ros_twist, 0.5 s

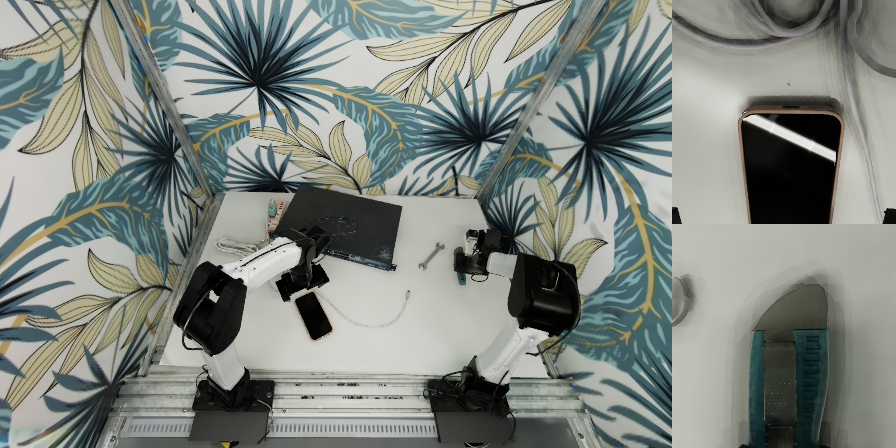R 404 -405 15, 50 -6 -87, -14 -99 -2, 31. L 262 140 86, -2 0 -100, 47 -88 -1, 92. Camera -110 59 875, 63 -2 -78, 0 -100 2

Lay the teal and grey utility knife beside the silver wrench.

right_twist: {linear: {x: 0.000, y: -0.001, z: 0.000}, angular: {x: 0.02, y: 0.00, z: 0.00}}
right_gripper: {position: 0.058}
left_twist: {linear: {x: -0.001, y: 0.001, z: 0.000}, angular: {x: 0.00, y: 0.01, z: 0.00}}
left_gripper: {position: 0.092}
